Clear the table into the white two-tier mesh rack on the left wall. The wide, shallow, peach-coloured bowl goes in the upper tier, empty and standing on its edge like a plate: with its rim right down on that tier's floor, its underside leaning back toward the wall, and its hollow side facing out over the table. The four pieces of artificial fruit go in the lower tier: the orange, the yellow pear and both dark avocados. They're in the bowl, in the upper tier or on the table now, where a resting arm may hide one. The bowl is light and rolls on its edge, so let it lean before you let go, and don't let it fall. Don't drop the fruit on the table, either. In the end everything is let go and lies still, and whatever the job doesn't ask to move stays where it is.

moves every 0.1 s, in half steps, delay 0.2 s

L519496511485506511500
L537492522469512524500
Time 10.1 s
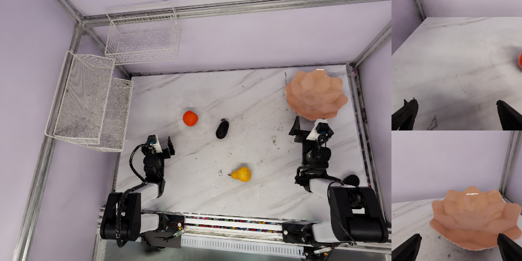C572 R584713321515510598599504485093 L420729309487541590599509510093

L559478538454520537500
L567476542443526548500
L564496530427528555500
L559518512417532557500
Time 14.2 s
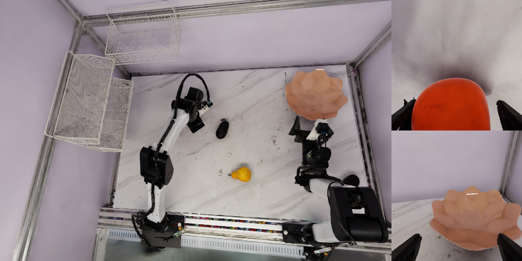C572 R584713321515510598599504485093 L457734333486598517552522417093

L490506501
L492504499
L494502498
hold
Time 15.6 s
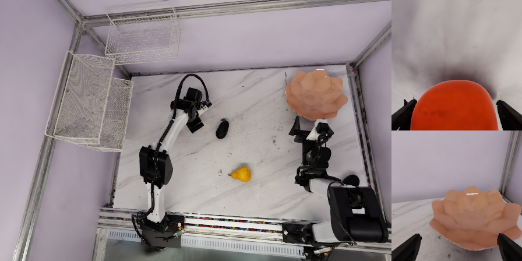C572 R584713321515510598599504485093 L456736334486598517552522417093

L500494500500500500460
L500494500500500500460
L500494500500500500460
L500494502502500500460
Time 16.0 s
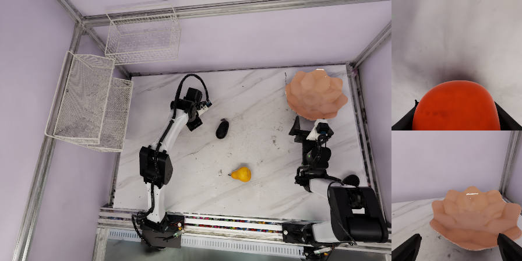C572 R584713321515510598599504485093 L456736334486598517552522417071

L502470502
L504446500
L500400498502502502490
L496364496504504506490
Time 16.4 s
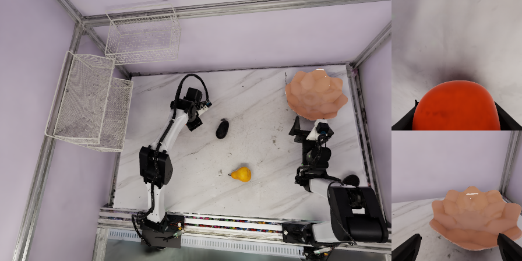C572 R584713321515510598599504485093 L456734333486598516552521417071

L462360496508514528490
L425376491507522550490
L391404489501528572490
L376416498497532584490
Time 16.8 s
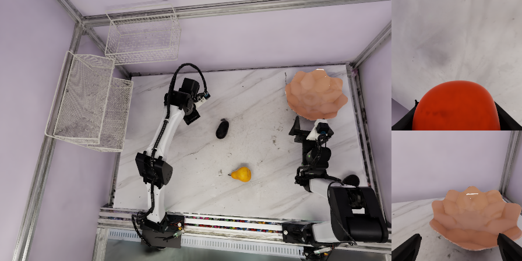C572 R584713321515510598599504485093 L455715337484596524549529418071

L364412511496532590490
L357406517494530595490
L357394521488528597490
L363390523484526597490
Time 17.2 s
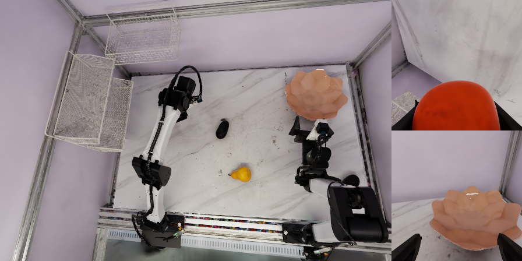C572 R584713321515510598599504485093 L439704336455585527522540411071

L379394522482522589490
L391414521475518584490
L415430519478512570490
L433438518484508557490
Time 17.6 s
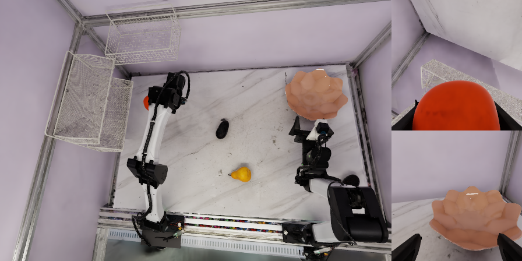C572 R584713321515510598599504485093 L420690339429563530494537407071

L461458515491506541490
L479474509496502526490
L490484505499500516490
L492482503503498512490
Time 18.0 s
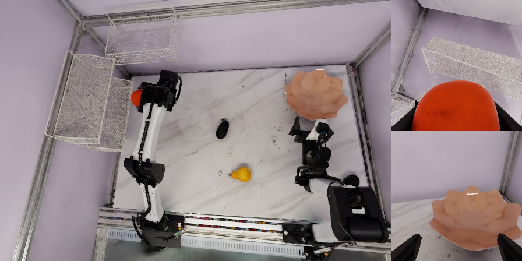C572 R584713321515510598599504485093 L411683342417547530480525405071

L494484502505498510490
L494486504505498510490
L496488502505498508490
L498492502
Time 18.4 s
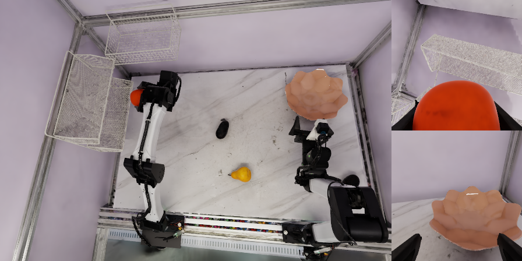C572 R584713321515510598599504485093 L411682342416545530479524405071

hold
hold
hold
hold
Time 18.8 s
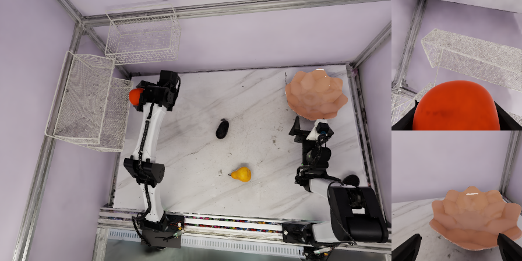C572 R584713321515510598599504485093 L410680342414542530479525405071

hold
hold
hold
L500504500
L500506500
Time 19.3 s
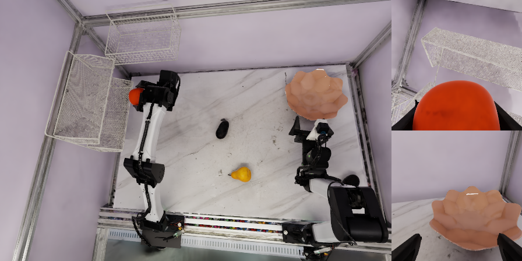C572 R584713321515510598599504485093 L410680342414542530479525405071

L500506500
L479506509498502494490
L455506519497502488490
L428510529497504482490
L408512534496504476490
L406518540498506474490
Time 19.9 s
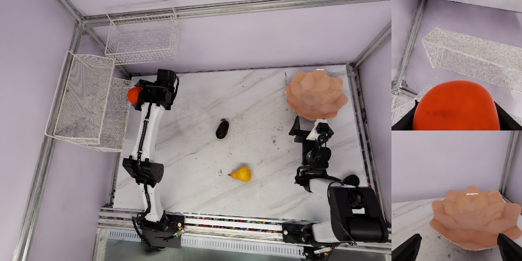C572 R584713321515510598599504485093 L407681344415544530480525405071

L413524546500510472490
L425550551498512474490
L433580554492514474490
L447594551493514478490
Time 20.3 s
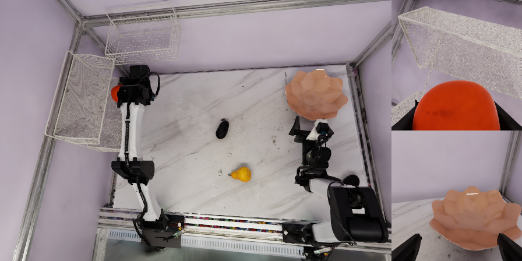C572 R584713321515510598599504485093 L387679347420553529484529406071

L459592547495512480490
L472578538499510484490
L480574535499510486490
L490564527497508488490
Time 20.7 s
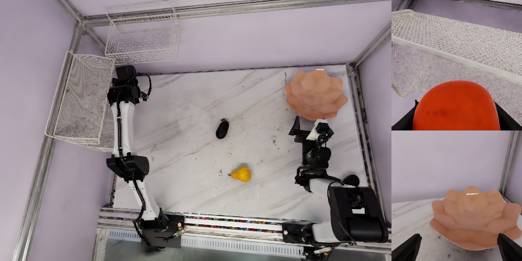C572 R584713321515510598599504485093 L378689352426560530484527405071

L495550522499506492490
L499538518500504494490
L499534514498504494490
L499530512498504494490
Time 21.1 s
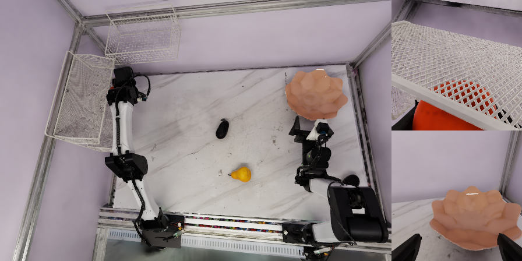C572 R584713321515510598599504485093 L377694353428562531483528405071

L499530510498504494490
L499526508
L498520504
L498514502
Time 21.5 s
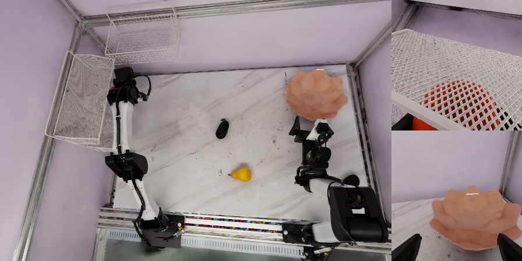C572 R584713321515510598599504485093 L377695355429563532482528406071

L500510500
L500504500
hold
hold
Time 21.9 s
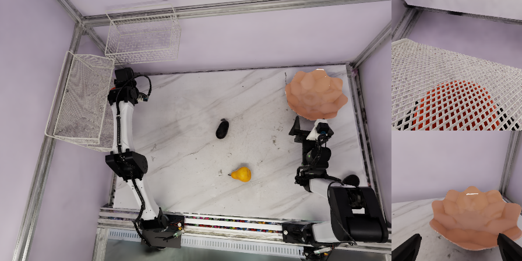C572 R584713321515510598599504485093 L377697355430564532482527406071

L500498498500498500514
L500498498500498500514
L500498498500500500513
L500494498
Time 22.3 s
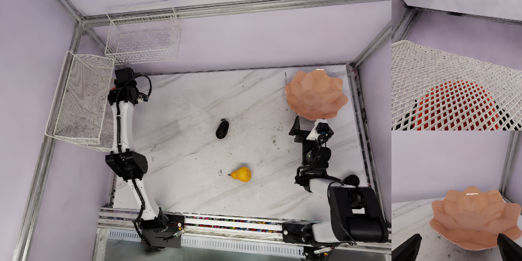C572 R584713321515510598599504485093 L377698355430564532482527405077

L500494498
L500494498
L500492498
L500494498
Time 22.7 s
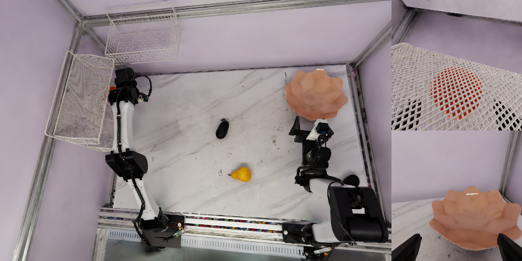C572 R584713321515510598599504485093 L377698355430564531482527405084

L500494498
L500494498
L500494498
L500494498
L500494498
L500494498
L500494498
L500494498
L500494498
L500494498
L500494498
L507472484499498508500
L516450471495496514500
L542434441490494525500
L569426419486492533500
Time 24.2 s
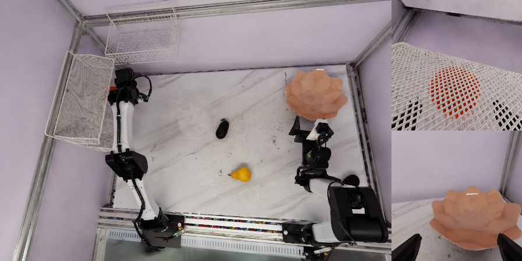C572 R584713321515510598599504485093 L377698354429564530482526405084

L598444406484492537500
L608462405486490539500
L608494409494486528500
L609512413499482520500
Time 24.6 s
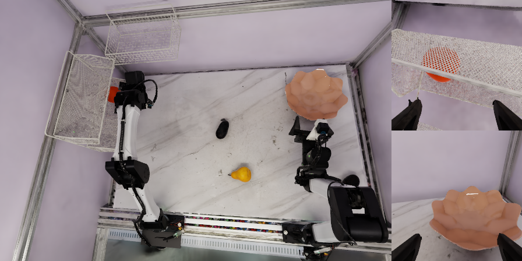C572 R584713321515510598599504485093 L388688342421556525480516403084

L620530430520478493500
L635540441536474470500
L645556455547468447500
L654566460550464433500
